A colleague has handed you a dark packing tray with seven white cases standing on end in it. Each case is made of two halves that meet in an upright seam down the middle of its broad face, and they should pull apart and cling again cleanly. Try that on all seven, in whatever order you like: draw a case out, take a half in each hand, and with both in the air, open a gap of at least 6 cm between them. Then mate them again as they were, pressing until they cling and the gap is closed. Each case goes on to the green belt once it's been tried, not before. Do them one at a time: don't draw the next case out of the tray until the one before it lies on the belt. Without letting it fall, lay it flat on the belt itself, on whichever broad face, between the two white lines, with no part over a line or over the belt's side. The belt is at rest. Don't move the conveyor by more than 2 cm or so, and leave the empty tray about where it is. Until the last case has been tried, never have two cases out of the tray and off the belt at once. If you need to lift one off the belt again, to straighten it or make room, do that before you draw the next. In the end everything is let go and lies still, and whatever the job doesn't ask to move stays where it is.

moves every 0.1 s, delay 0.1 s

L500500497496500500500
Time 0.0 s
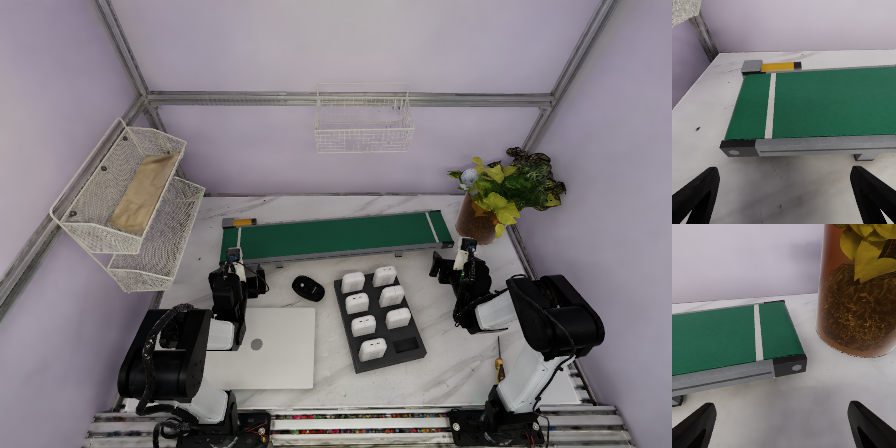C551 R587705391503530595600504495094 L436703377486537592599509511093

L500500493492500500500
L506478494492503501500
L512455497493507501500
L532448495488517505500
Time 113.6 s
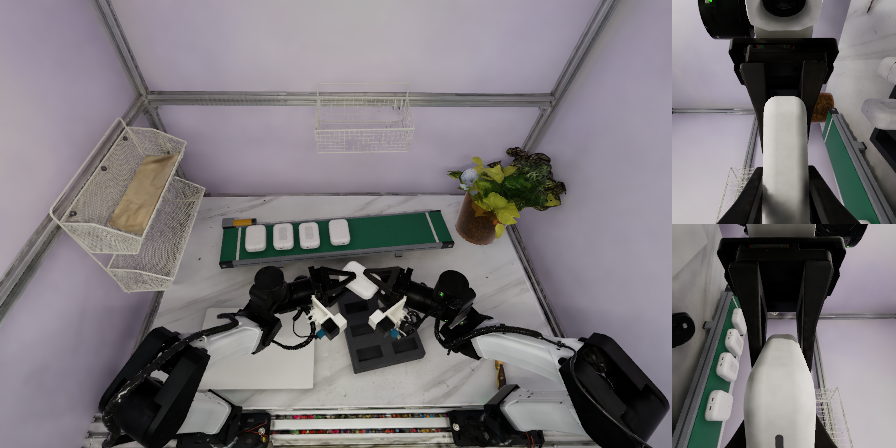C551 R519667350409503542498400503027 L512668347596501528499600500027

R509499510500504500490 L500500500500500500485
R520499520500508500490
R531499531501513500490
R541499540500518500490
R550498547501523500490
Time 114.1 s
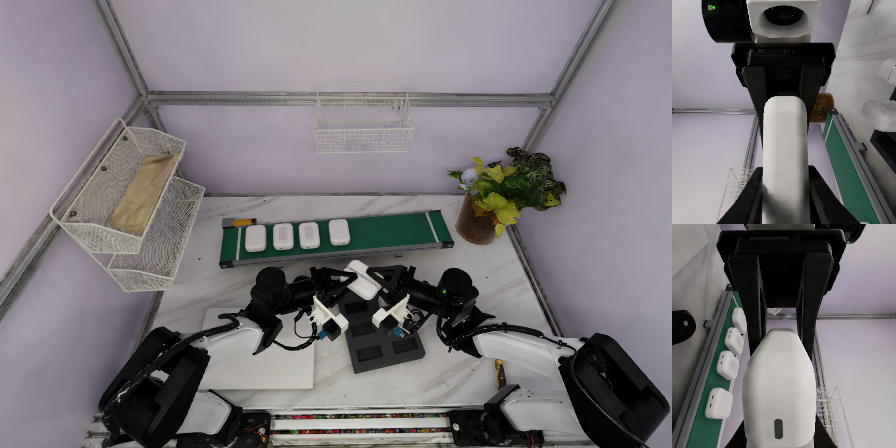C551 R526667356413503549498400503027 L513668346596501528499600500027

R536499531500516500490
R523499518500510500490
R512499509500505500490
R507499505
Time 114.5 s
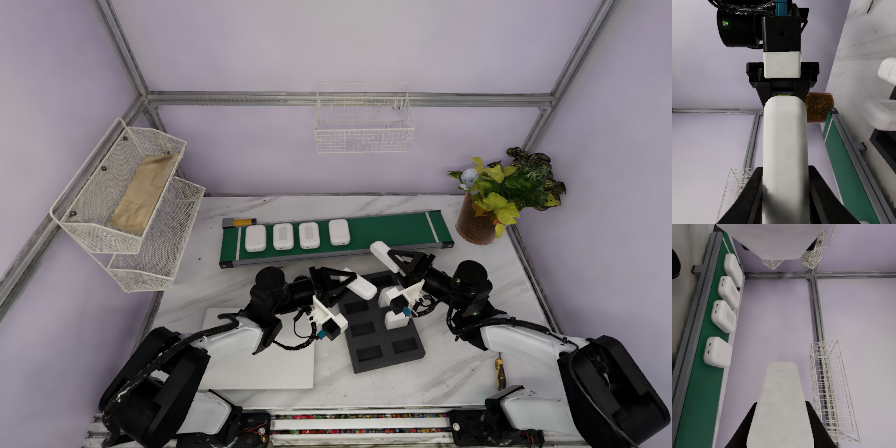C551 R535667364420503560499400503027 L512668347596501529499600500027

R504498502
R503498502
R502498502
R502499501
R502498501
R502499501
R501499501
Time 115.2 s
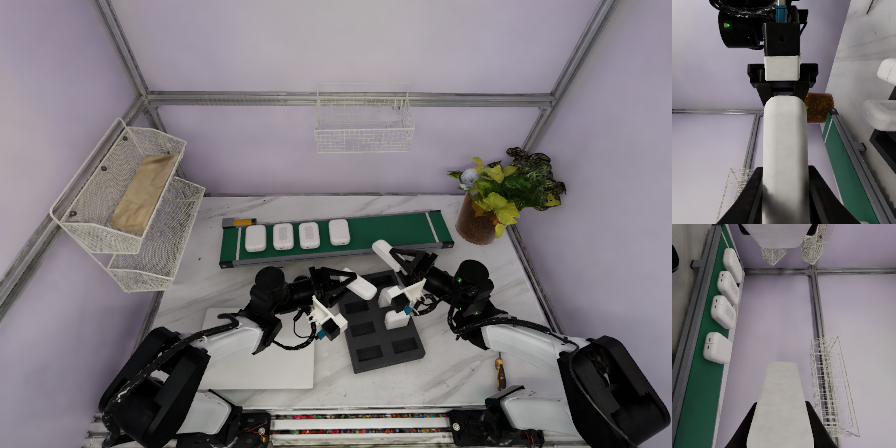C551 R536667365421503561499400503027 L512668347596501528499600500027

hold
hold
R494499496501498500490
R488498491501496500490
R478498483501492500490
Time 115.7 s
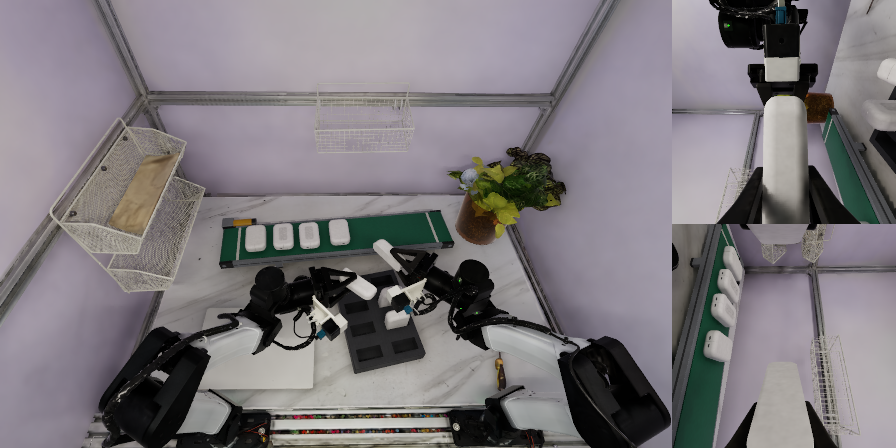C551 R536667365421503562499400503027 L512668347596501528499600500027

R470499476501489500490
R467499473501487500490
R469500474500488500490
R475500478500490500490
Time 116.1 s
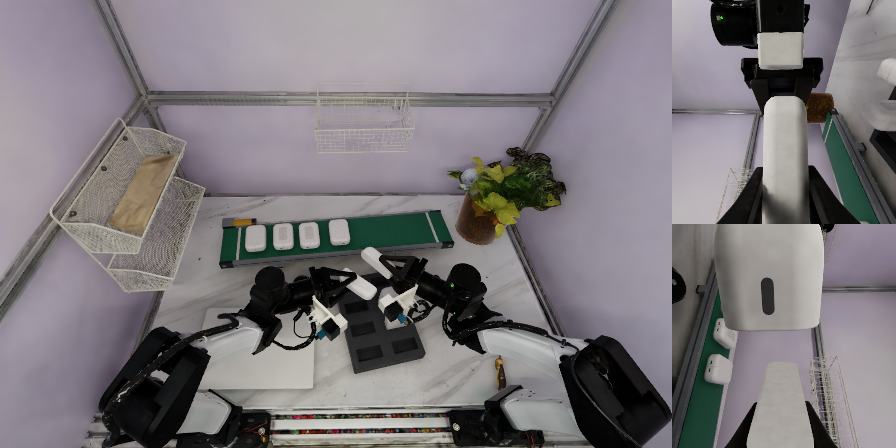C551 R528667358415503553498400503027 L512668347596501528499600500027

R479500481500491500490
R484500485500493500490
R486500486500494500490
R482500480500491500490 L499500502500499500490
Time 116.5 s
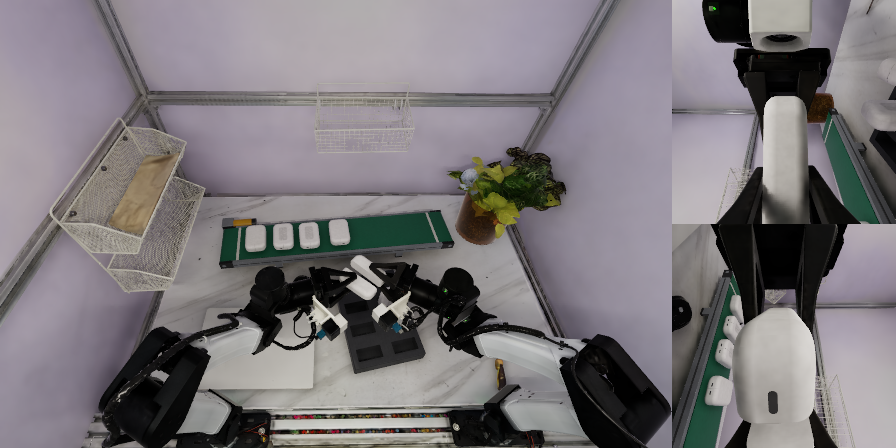C551 R522667353412503547498400503027 L512668347596501528499600500027

R478500474500488500490 L499500504500497500490
R476500470500486500490 L498500506500496500490
R474499465501483500490 L499500506500496500490
R473498462501481501490 L499499506500496500490
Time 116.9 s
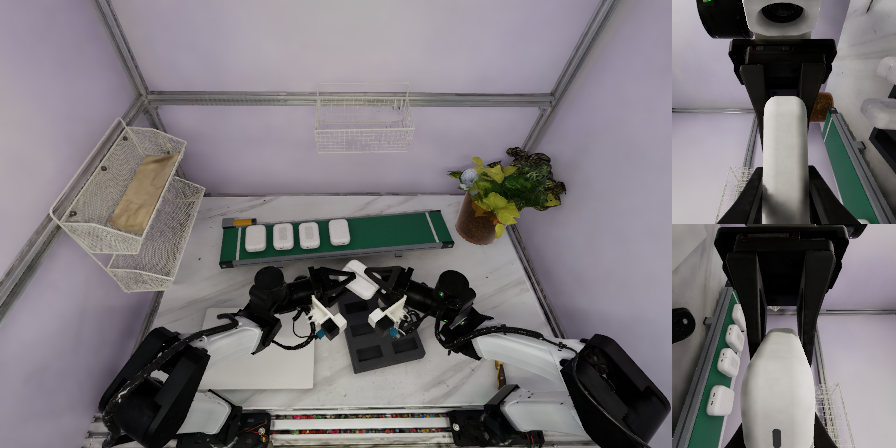C551 R519667350410504544498400503027 L512668347596501529499600499027

R473498460501480501490 L500499506500496500490
R475498462501481501490 L500499508500495500490
R476498462501481501490 L500499508500495500490
R476498463501480501490 L501499509500494500490
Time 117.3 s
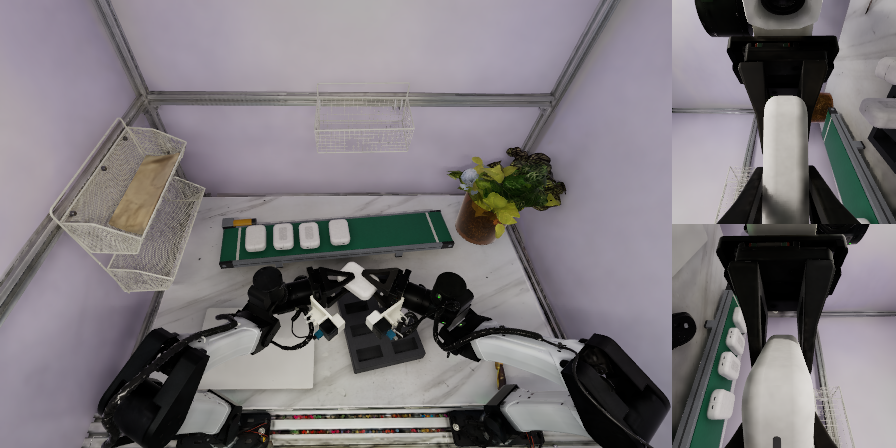C551 R518667350410504544498400503027 L511668347596501528499600499027

R476498463501480501490 L501499509500494500490
R477498463501480501490 L501499509500494500490
R477498463501480501490 L501499509500494500490
R477498463501480501490 L501499509500495500490
R477498463501480501490 L501499509500495500490
R489498481501488501490 L502499504500498500490
R501498499501497501490 L504499500500500500490
R504498502502498501540 L504499500
R506498505501499501540 L504499500
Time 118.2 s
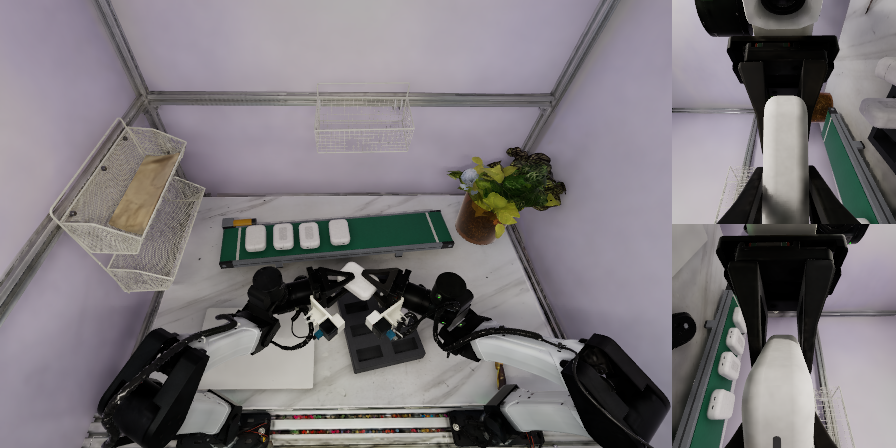C551 R518667350410503544498400503040 L511668347596501528499600499027

R503498502501498501540 L504499500
R499499498501497500529 L504499500
R499508500493503498521 L503499501
R502516504485510497508 L501499502
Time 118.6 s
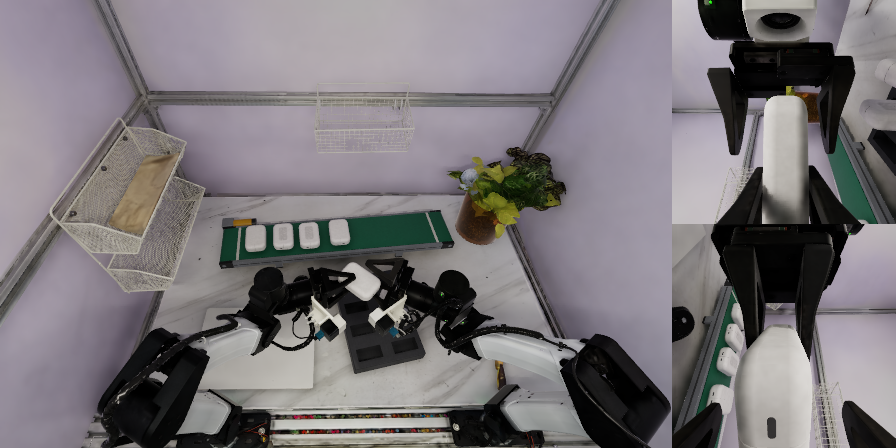C551 R520667351411504545498400504092 L512669346596501528499600499027

R504516503472519498500 L501499502
R503513500463524500500 L501498501
R504510498454530502500 L501497501
R507512500448535503500 L501497501
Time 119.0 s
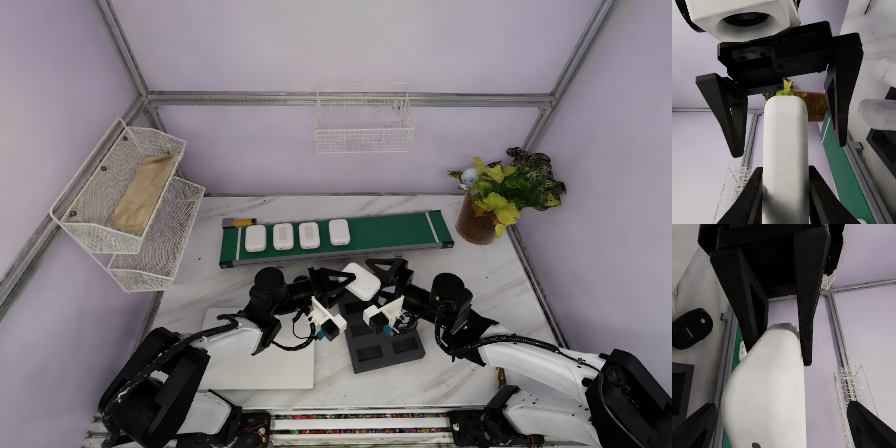C551 R520667350420516557502405531092 L512669347596501529499600498027

R508520497441537502500 L500497501
R509527492437536502500
R509529488434536502500
R508528484433536502500 L500502499
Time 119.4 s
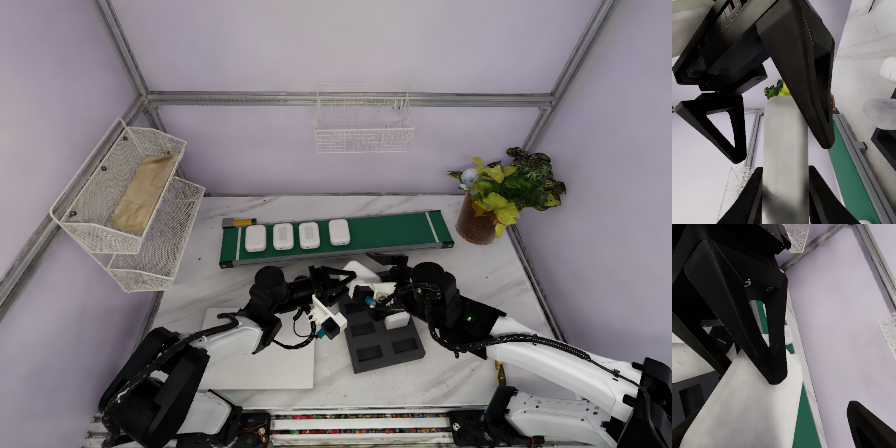C551 R518665348437546563524435572093 L512668347596500529500600500027

R508526482437534502500 L500502499
R508524479441533501500 L500503499
R506521482452527502500 L500503499
R503518486461522502500 L499502499
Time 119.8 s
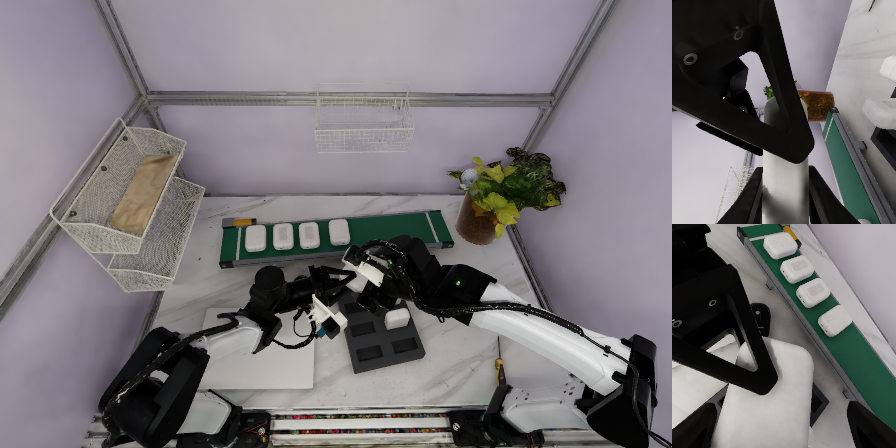C551 R518665346452573548552480583093 L512668347596501529500600499027

R501515490473515502500
R499509494482510502500
R498508495489505501500
R497507496492502501500
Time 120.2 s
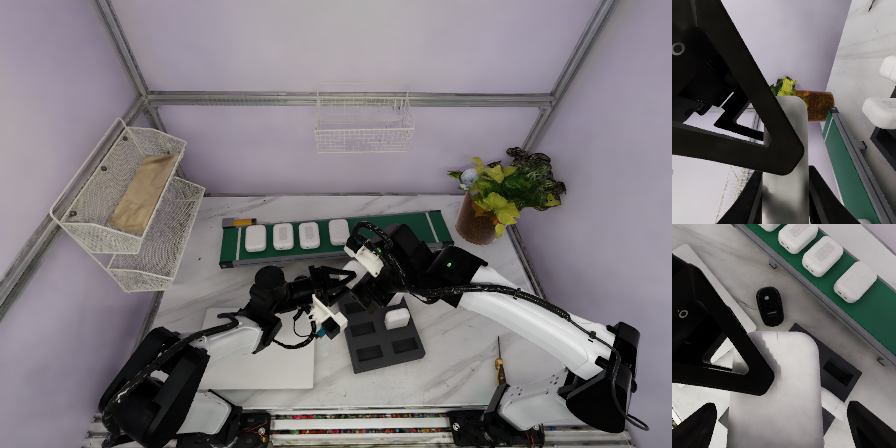C551 R518666345456580540564497577093 L512668347596501529500600499027

R497508497494500500500
R496507498495499499500
R496507498496499499500
R496506498497499499500
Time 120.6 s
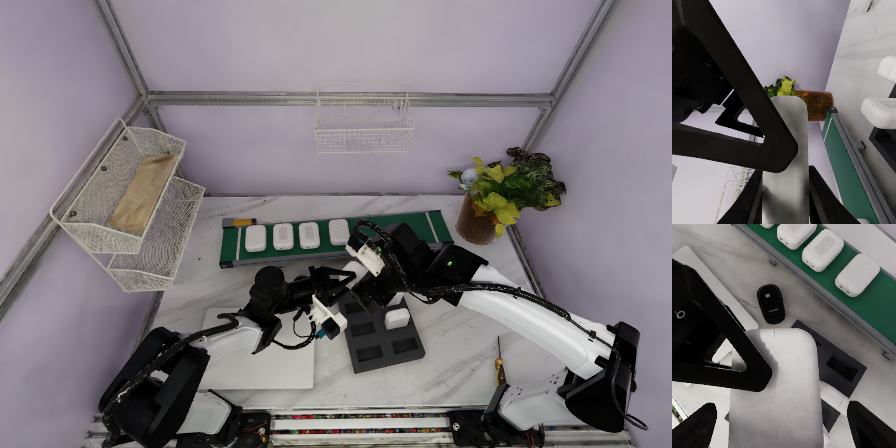C551 R518666345456581539565499576093 L512668347596501529499600499027

R497506498497499499500
R498503498
R498501499
hold
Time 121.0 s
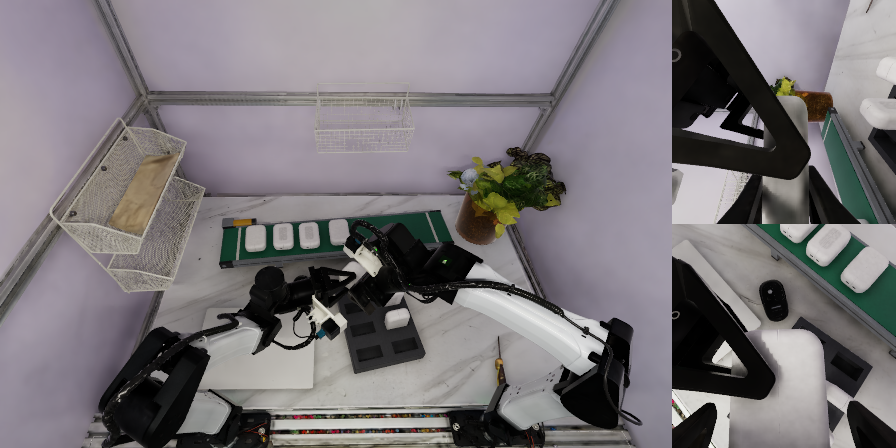C551 R518668344456582537565500576093 L512668347596501529499600499027

hold
hold
hold
R500500500500499500460
R500500500500500500460
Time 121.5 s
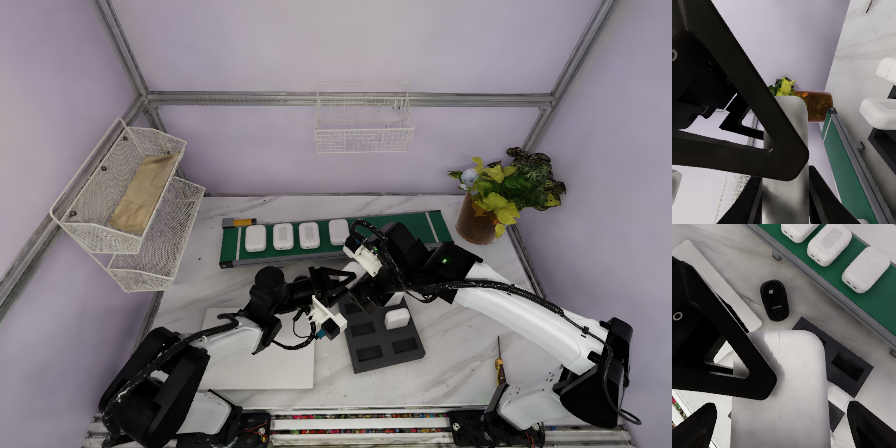C551 R518668344456582536565501576074 L512669347596501529499600499027

R500500500501500500471
R500500500501500500486
R500500500501500500486
R501500501501500500486
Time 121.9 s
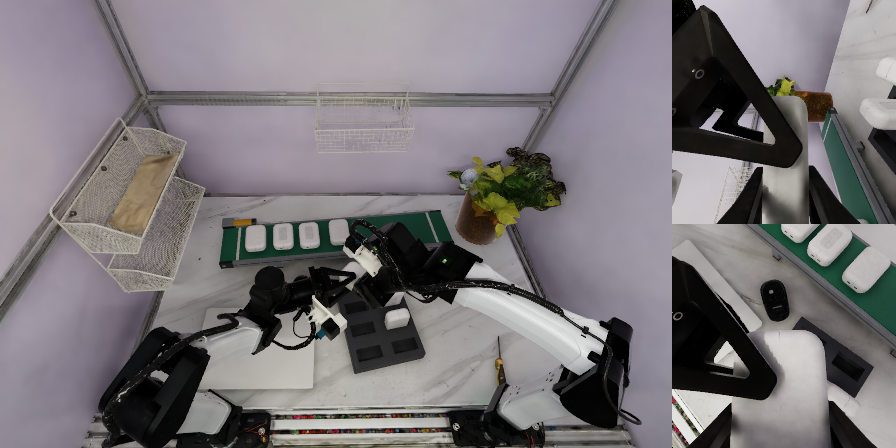C551 R518668344456582536565501576060 L512669347596501529499600499027

L500499500501500500538
L500499500501500500538
R500501507501502500490 L494500500500502500526
R500502514501504501490 L488501500499504501500
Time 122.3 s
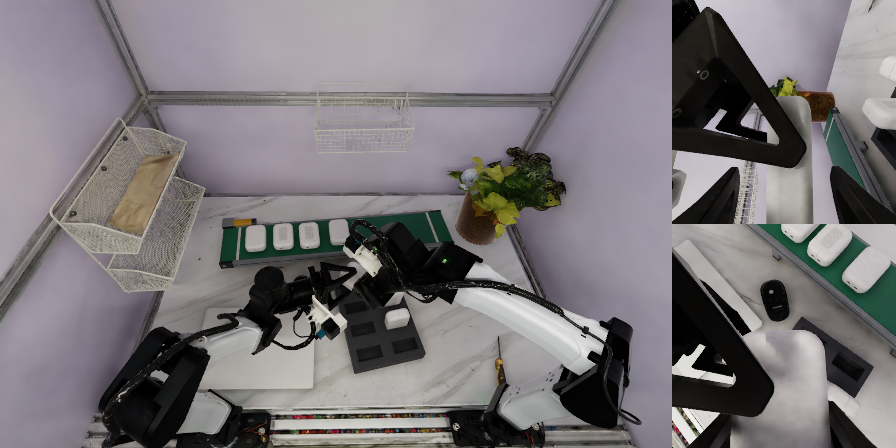C551 R518668344456582536565501576060 L512668347596500528500600500063

R502505530502509501490 L470502506499504501500
R503507546503514501490 L456502512499503501500
R505510566503521501490 L451502515499501501500
R505509579504526502490 L454502512499501501500
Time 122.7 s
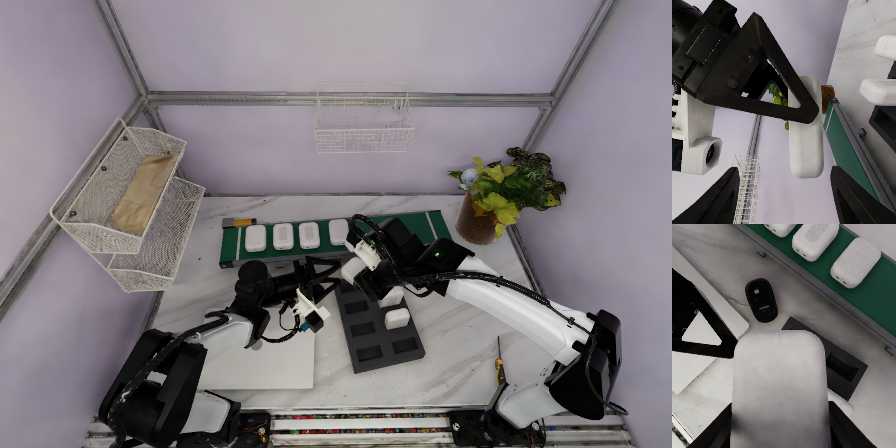C551 R519672352461584538571500571060 L501668352596500530500600501063

R507510587504530502490 L468502506498501500500
R509512588504531501490 L478502505498501500500
R510513587504532500490 L490502502
R512514586503532500490 L495503502497500500500
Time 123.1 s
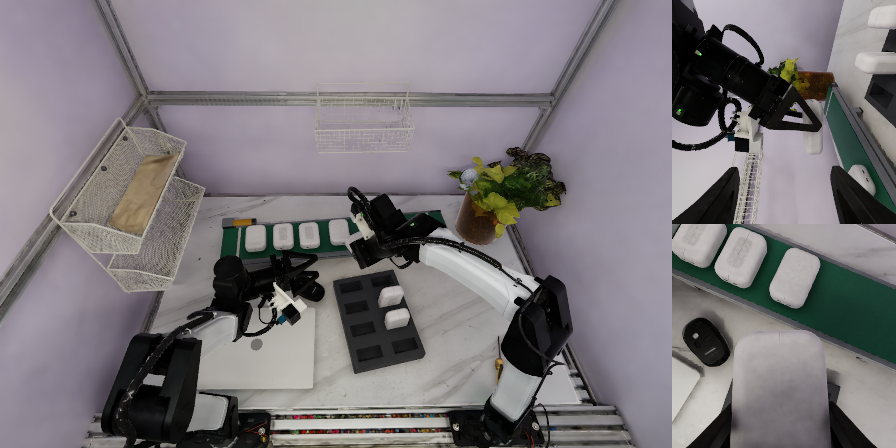C551 R521680381477584549589499545060 L490667355595499531500600502063

R511517580503530501490 L499503503497500500500
R512521573503528501490 L499503503497500500500
R510526554502522501490 L499503503496500500500
R507529539502517502490 L499503503496499500500
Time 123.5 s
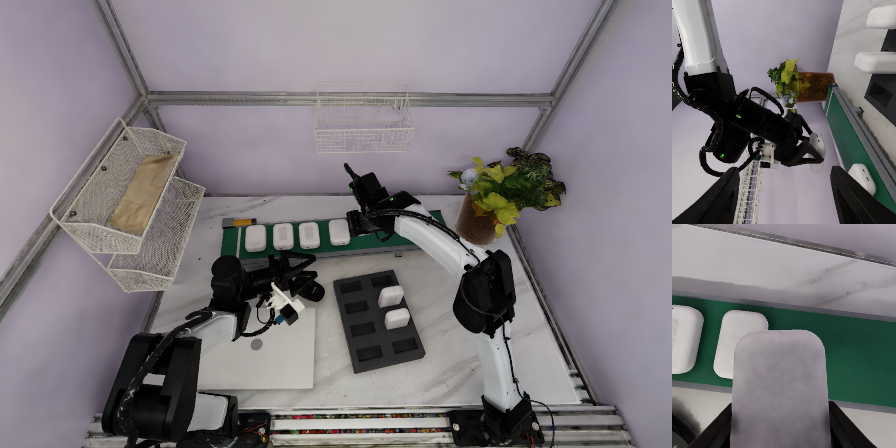C551 R521686404488582555598500522060 L489667355595499531500600503063

R507525518501511501490 L499503503496499500500
R505518509501507500490 L499503503497499500500
R504507507502505500490 L499502503
R504504506502504500490 L499501503
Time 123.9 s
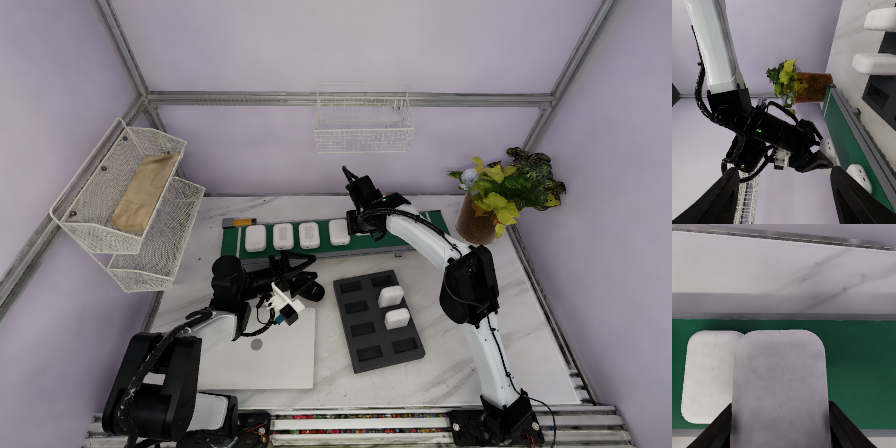C551 R522694409492583555599501513060 L489668355595500531500600501063

R504504506502503499490 L499499502
R504504505502503499490
R505504505502503499490
R505505504501503499490
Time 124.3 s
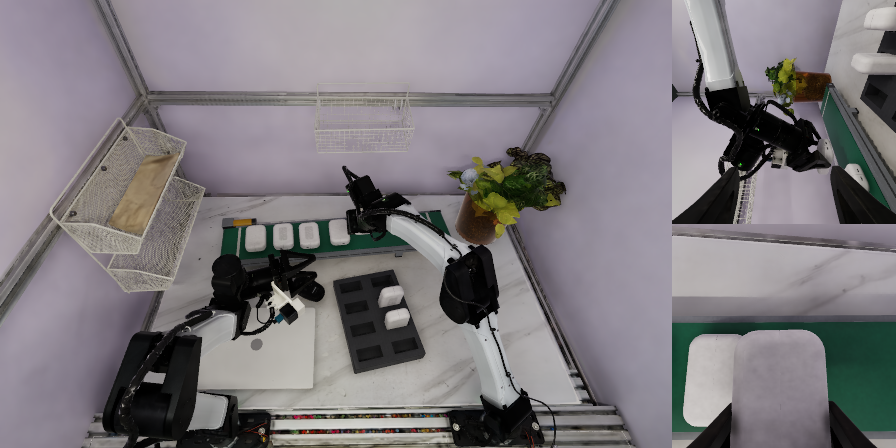C551 R521694410492583556599501512060 L489668355595500531500600499063

R504504503
R503502503
R503502503
R502502502
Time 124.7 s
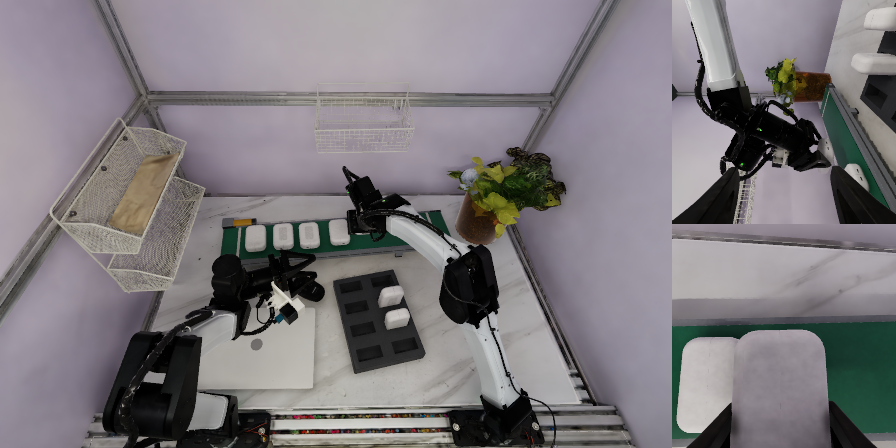C551 R522695410494582556599500510060 L489668355595500531500600499063

hold
hold
R499499500
R499498500
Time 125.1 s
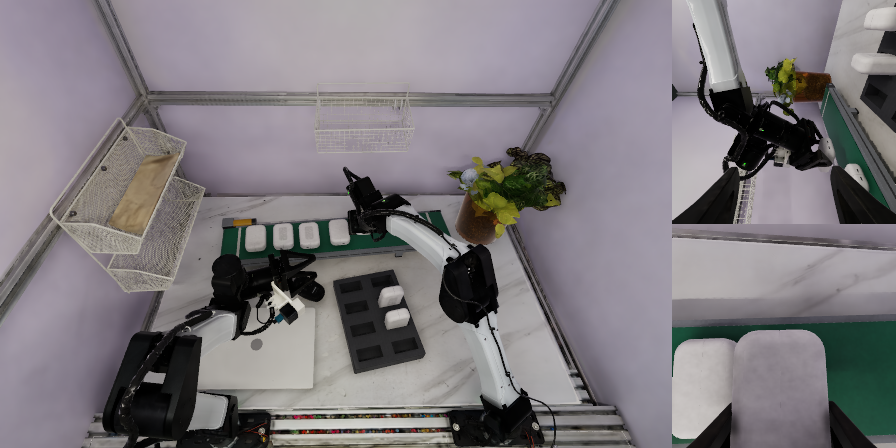C551 R523696411494583556600500510060 L489668355595500531500600499063

hold
R499498500
hold
hold
R499498500
hold
hold
R499498500
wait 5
R501504503501499501490
R503508507502498502490
R505519507502498501490
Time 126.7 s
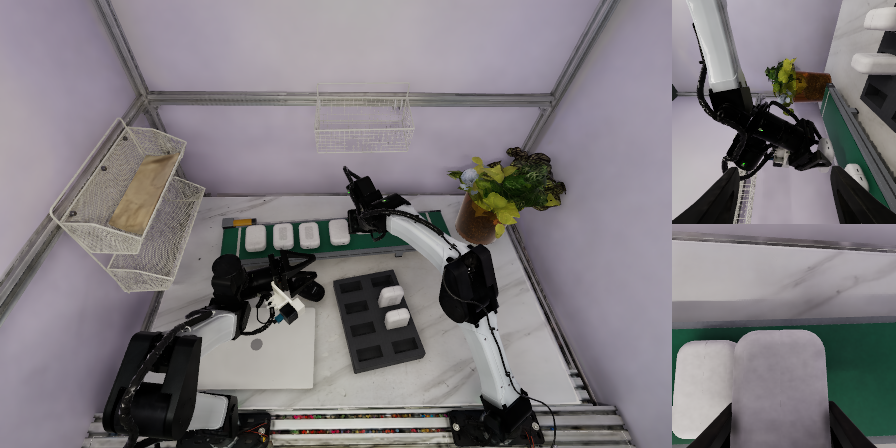C551 R523695411494582557600501510060 L489668355595500531500600499063

R507529504
R505528501
R501522500500498500490
R498513500
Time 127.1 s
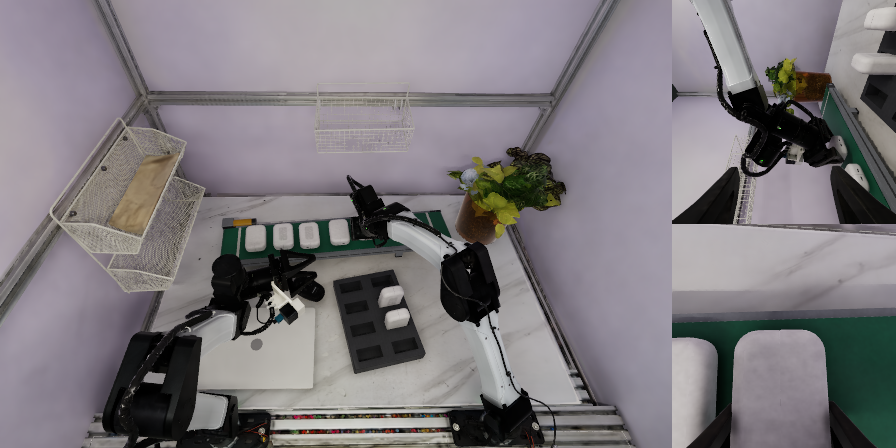C551 R525705412495583556600500510060 L489668355595500531500600500063

R498509500
R500510498
R501509496
R500505497499498500514
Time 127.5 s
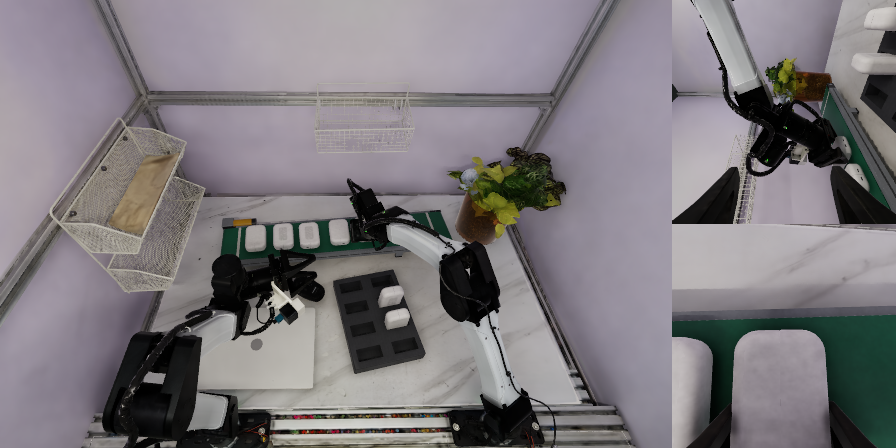C551 R525707412494582557600500510060 L489668355595500531500600500063

R500504497499498500513
R503499493497498499510
R505495489494498497500
R504475486494495498500
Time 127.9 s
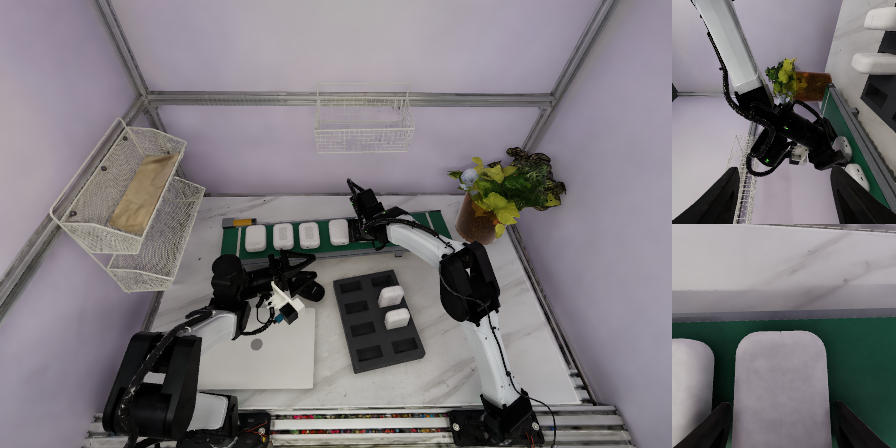C551 R525707412494582556599500510071 L489668355595500531500600500063

R501454485494492500500
R504444474495479501500
R510439461495468500500
R520450445494457497476
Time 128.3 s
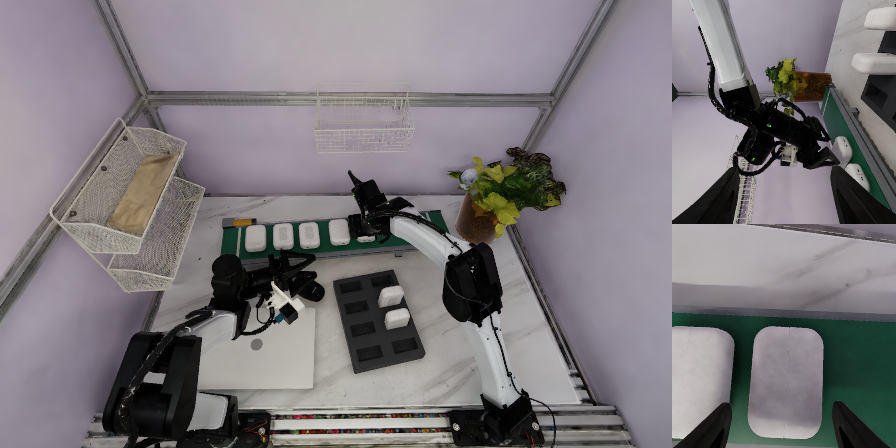C551 R525697409489584552598500521071 L489668355595500531500600500063

R523464438493450495476
R525485432491446493487
R524500430489443491500
R524505427488442491500
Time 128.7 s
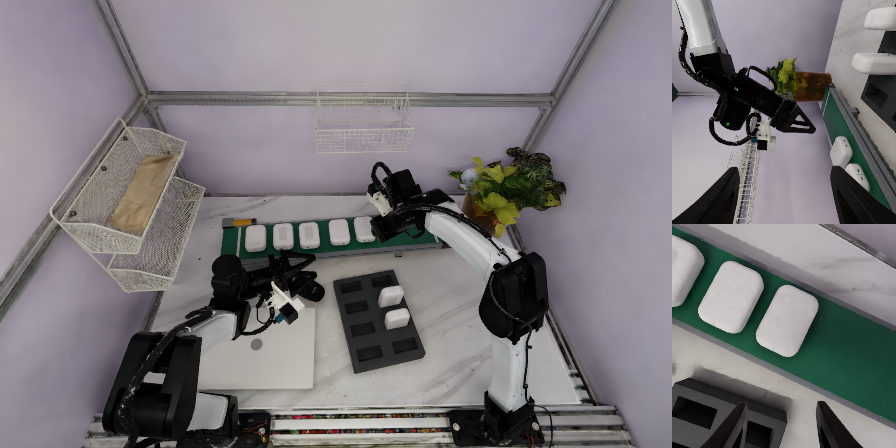C551 R535685395473587540581498559048 L489668355595500531500600500063

R524503425489442491500
R525500425490441492500
R526497425490441493500
R523499432492444494500
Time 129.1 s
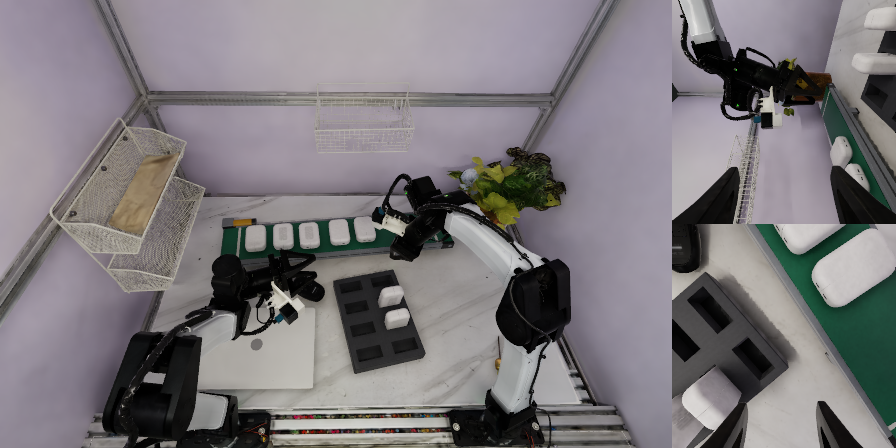C551 R545686377468594514533497594048 L489668355595500531500600500063

R521503437493447495500
R512510448494457497500
R505515458496466499500
R500515468496478500500
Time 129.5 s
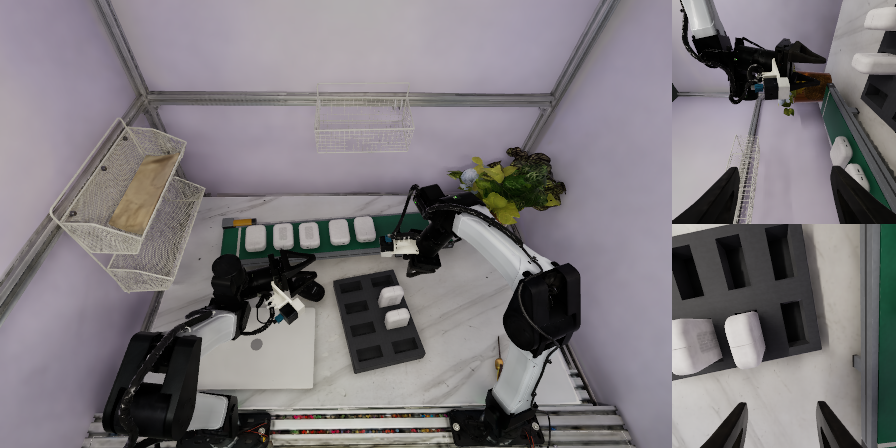C551 R551689366472596499490499600048 L489668355595500531500600500063

R497513473495487501500
R496504481496493502500
R495499483497495502500
R496497483496496502500
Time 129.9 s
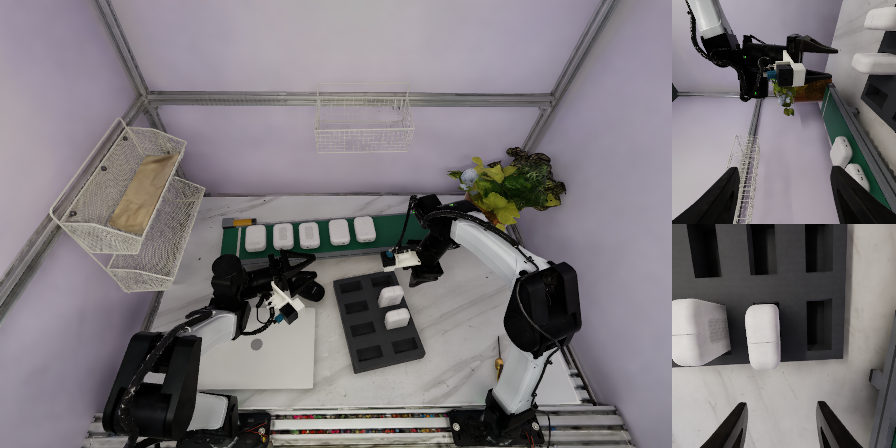C551 R551693364474596495482500598048 L489668355595500531500600500063

R497497483496497502500
R497497482495498502500
R497497482495498502500
R497496484496498502500
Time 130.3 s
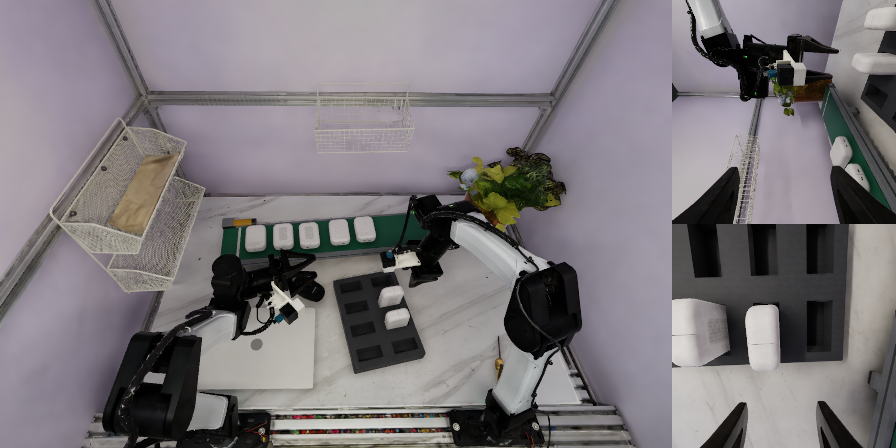C551 R551693363473596495481500598048 L489668355595500531500600500063

R498496487496499502500
R499498492497499501500
R500500496
R501501498
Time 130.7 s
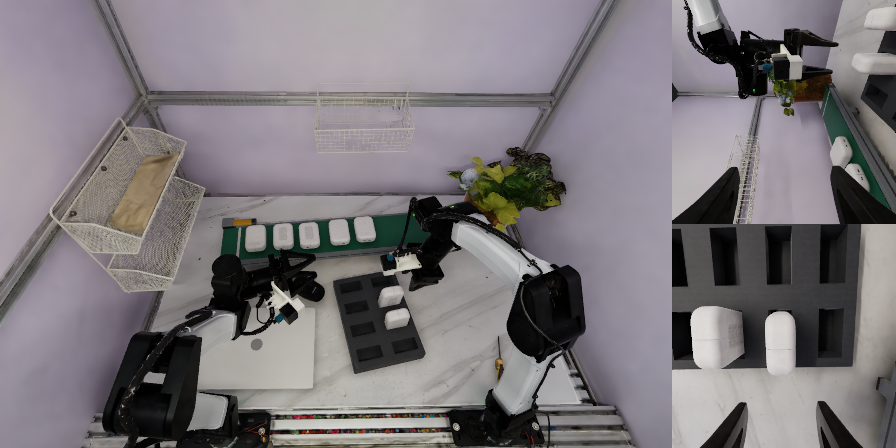C551 R550692360472596492479502598048 L489668355595500531500600500063

hold
hold
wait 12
R496509506503500501500
R491517511505500502500
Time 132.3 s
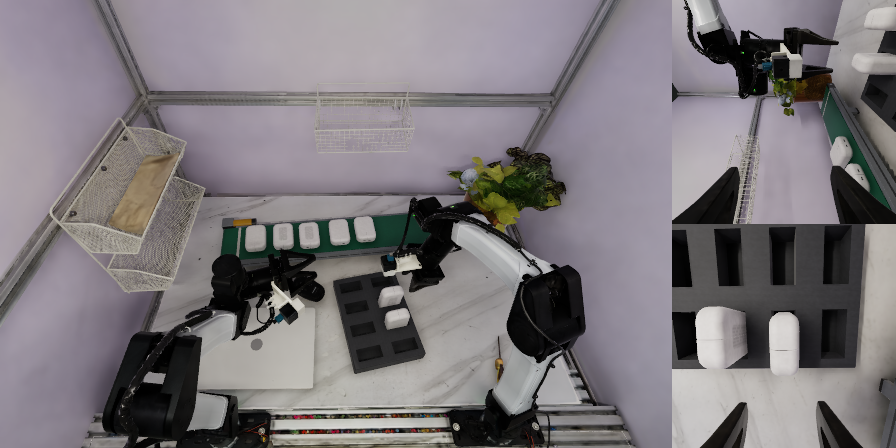C551 R550693360472595491479503598048 L489668355595500531500600500063

R487531510505500502500
R482539509505500502500
R482541504502500501500
R484538503
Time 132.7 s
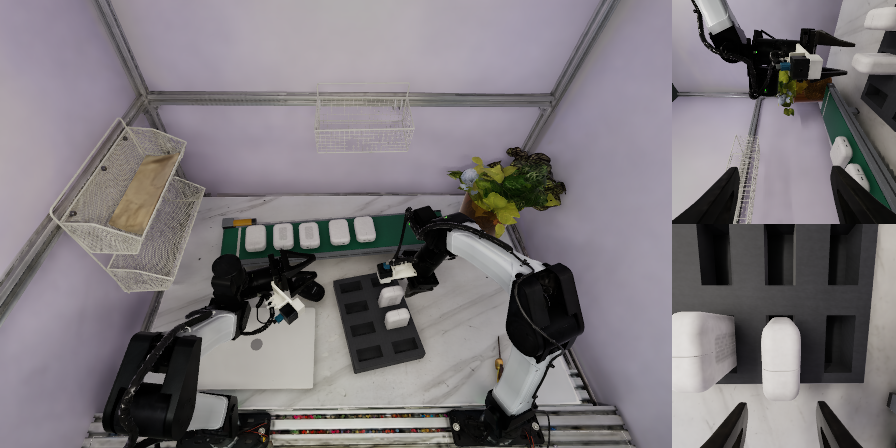C551 R547703359471595493477501597048 L489668355595500531500600500063

R489527503500502500500
R492519502
R494511503
R496508501499501500500
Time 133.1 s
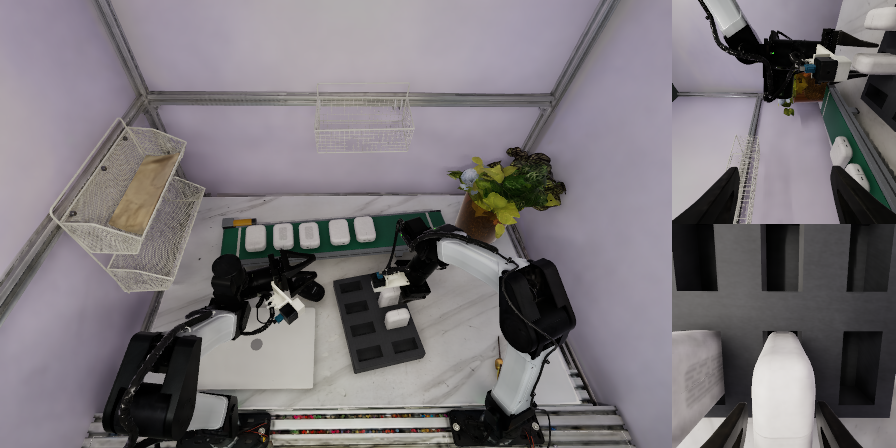C551 R546709359471595493477501597048 L489668355595500531500600500063

R497505501
R497505501
R497504501
R497503501
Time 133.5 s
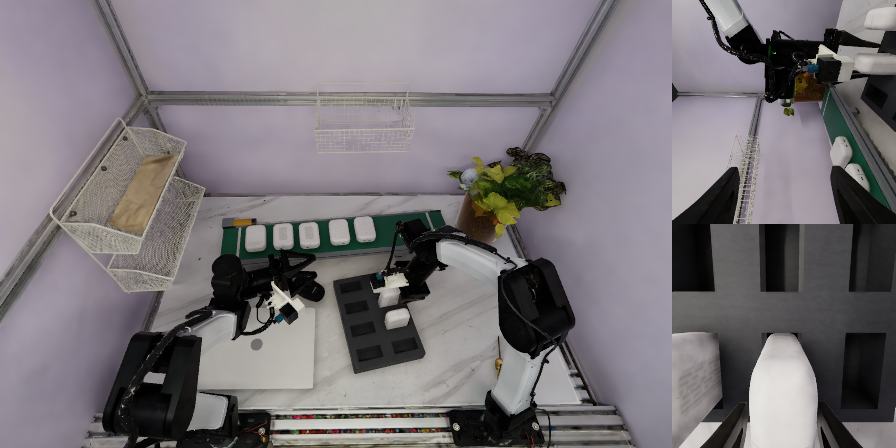C551 R545710359471595492477501597048 L489668355595500531500600500063

R497502501
R497500502
R497499502
R498498503
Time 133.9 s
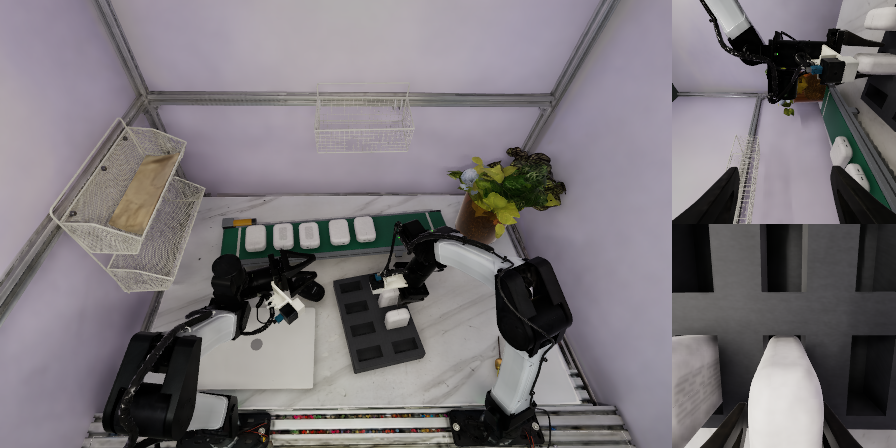C551 R545711358472595491478503597048 L489668355595500531500600500063

R499498502501501501464
R499499502501500500464
R500500500500500500481
R500500500500500500486
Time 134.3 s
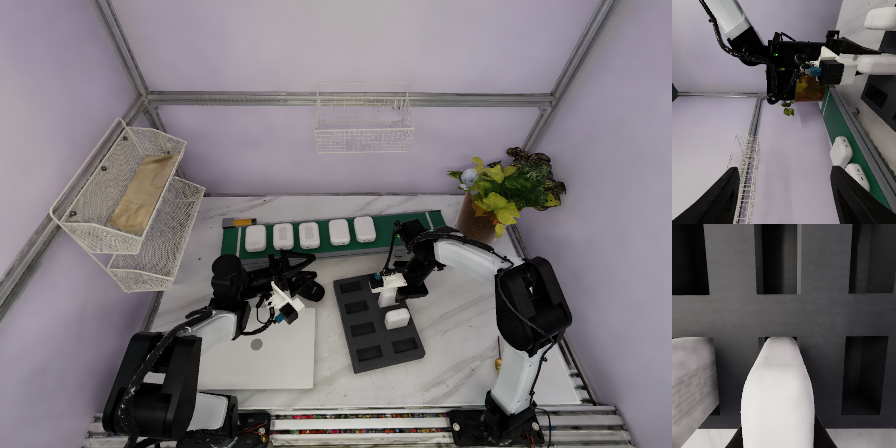C551 R545711359471595492478502598027 L489668355595500531500600500063

R501491498498500499486
R502482495496500498486
R502468494496500498490
R503459493496500498490
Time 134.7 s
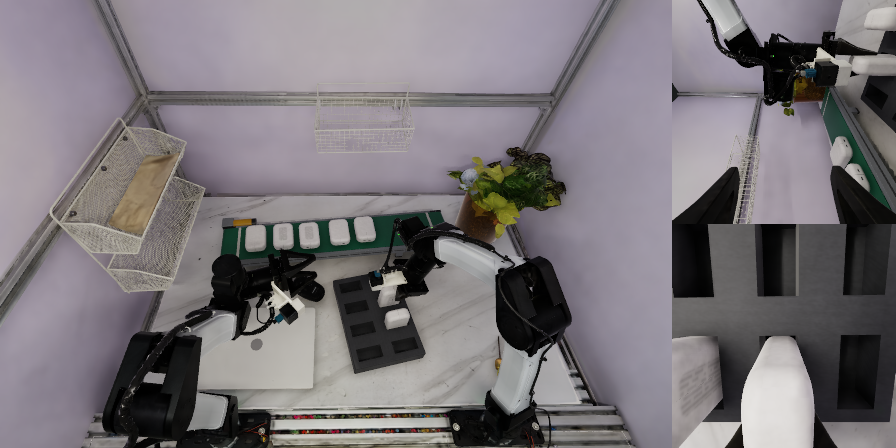C551 R544707360472595491478503598027 L489668355595500531500600500063

R497443499504499503490
R492430504512497507490
R483425501526493516490
R475424497539488523490
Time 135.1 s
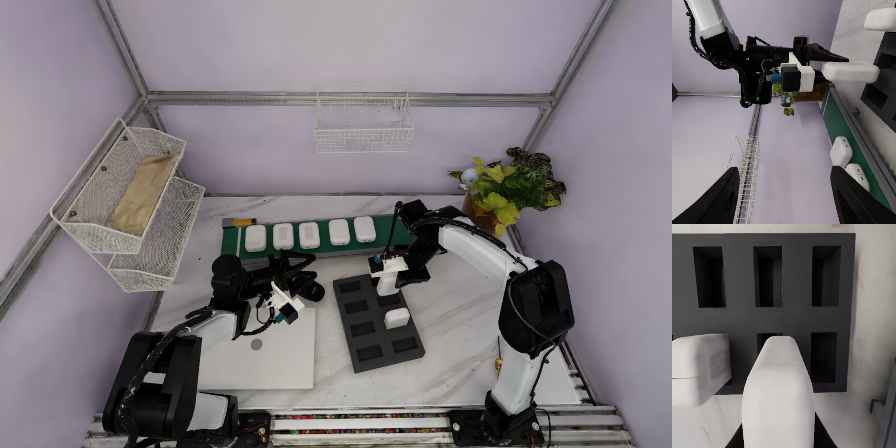C551 R542690363467594500477493597027 L489668355595500531500600500063

R471435490547484527490
R467447490550482529490
R465457496553482530490
R463458501556482531490
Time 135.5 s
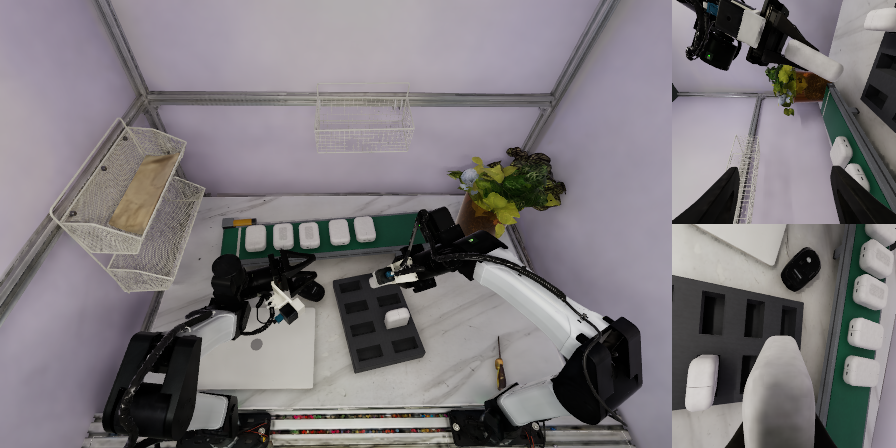C551 R536678355446580525471454584027 L489668355595500531500600500063

R463455503559482533490 L504500500500500500496
R463448503561483534490 L507500500
R467444503559485533490 L516500496
R471440500557487532490 L523500494500502500500
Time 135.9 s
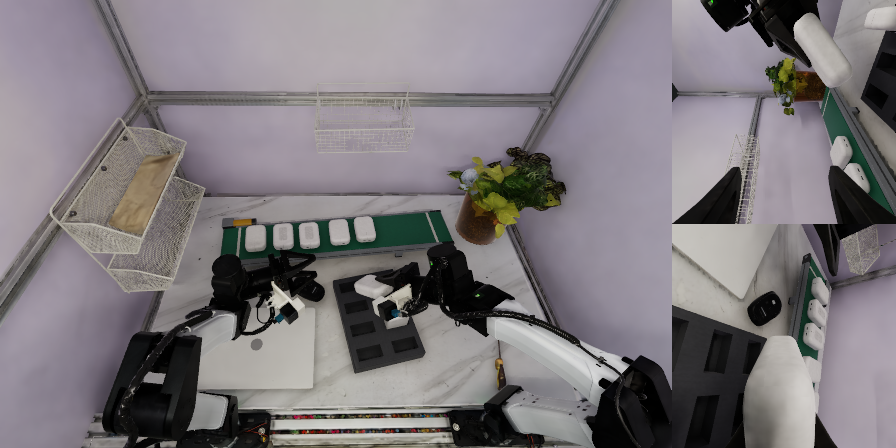C551 R527679351423550541475418552027 L490668355595500531500600500061

R478441499550489528490 L522501493
R483446499544492525490 L516501495499502500500
R490459500532495518490 L508501498
R495471499522497512490 L505501499
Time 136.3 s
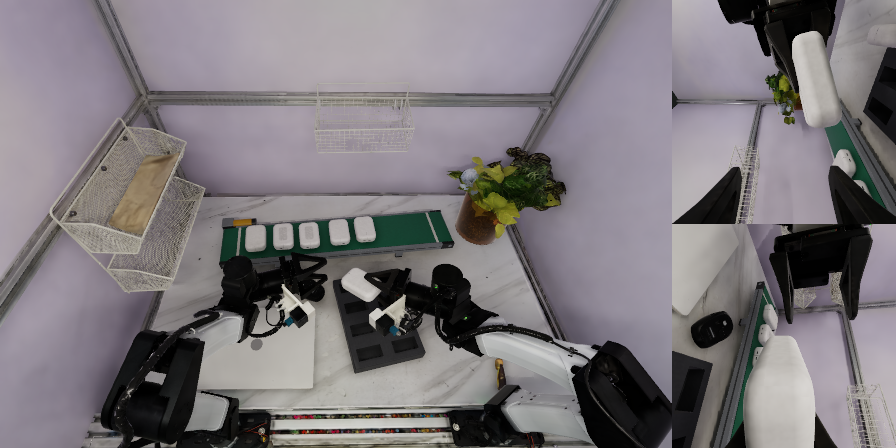C551 R520674351411518543489402519027 L496668353596500528500600500061

R499474499516499509490 L503501500
R501477499513500507490 L503501499
R502482499510501505490 L503501499
R502485499509502504490 L503502499
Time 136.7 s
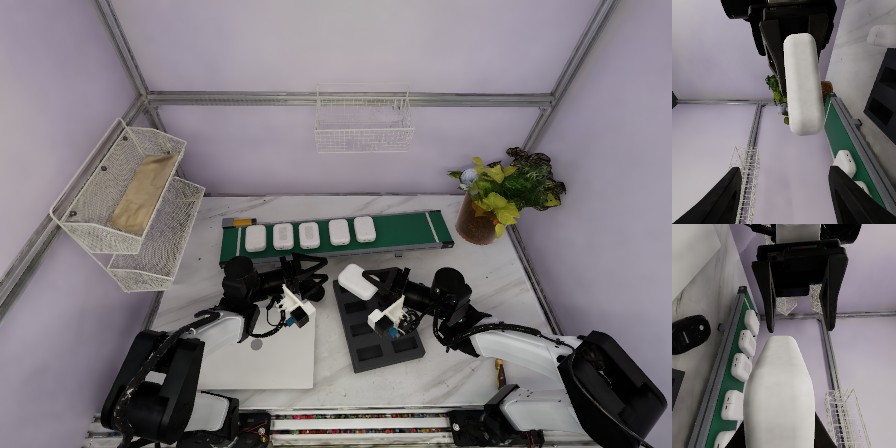C551 R519670351409509541495401509027 L496668353596500528500600500061

R503487499508502504490 L503501500
R503487500507502504490 L502501500
R504487501506502503490
R503488502506502503490
